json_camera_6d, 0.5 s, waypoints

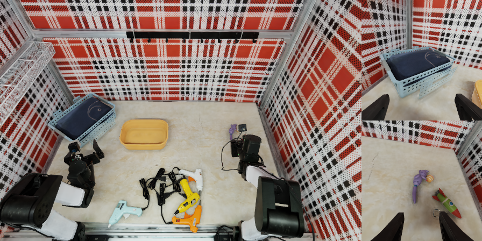R 278 97 944, 8 -35 93, 99 -10 -12, 47. L -425 113 879, -36 -69 63, 93 -32 18, 87. Camera 894, 1 -64 -77
{"right": {"position": [0.278, 0.097, 0.944], "rotation": [-0.136, -0.932, -0.335, 0.987, -0.101, -0.121], "gripper": 0.047}, "left": {"position": [-0.425, 0.113, 0.879], "rotation": [-0.075, -0.649, -0.757, 0.929, -0.321, 0.183], "gripper": 0.087}}

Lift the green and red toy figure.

{"right": {"position": [0.303, 0.095, 0.965], "rotation": [-0.371, -0.926, 0.075, 0.928, -0.371, 0.011], "gripper": 0.046}, "left": {"position": [-0.425, 0.113, 0.879], "rotation": [-0.075, -0.649, -0.757, 0.929, -0.321, 0.183], "gripper": 0.087}}
